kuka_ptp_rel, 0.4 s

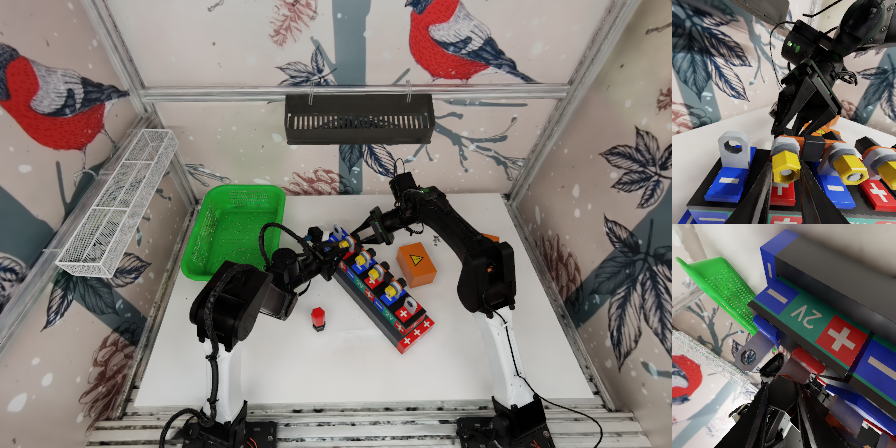R joints 20 139 129 -57 -55 67, 459 4 142, -7 84 -53, -62 -46 -64, 25. L joints -20 117 46 71 34 -8, 429 48 137, 60 -80 -1, -79 -59 15, 24. Camera -111 72 887, 64 -1 -77, -2 -100 0

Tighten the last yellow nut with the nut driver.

R: GRIP(0.0)
L: PTP_REL {A1 0.02, A2 -0.09, A3 -0.04, A4 -0.25, A5 0.10, A6 -9.25}
L: GRIP(42.1)
